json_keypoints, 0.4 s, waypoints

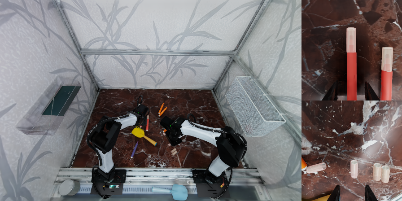R 199 -87 55, 1 2 -100, -89 -46 -2, 38. L 370 134 20, 43 -2 -90, 0 -100 2, 40. Camera -112 59 884, 63 0 -78, 0 -100 1
{"right": {"points": [197.4, -89.7, 175.1, 224.5, -73.4, 55.8, 173.3, -100.1, 54.5]}, "left": {"points": [319.5, 136.0, 129.0, 370.4, 103.3, 21.0, 370.6, 163.7, 19.7]}}

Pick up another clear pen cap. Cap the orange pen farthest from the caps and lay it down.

{"right": {"points": [196.7, -91.4, 172.0, 222.1, -76.9, 52.1, 170.9, -103.8, 51.9]}, "left": {"points": [313.7, 139.2, 137.1, 364.1, 109.4, 28.0, 363.7, 170.6, 28.3]}}
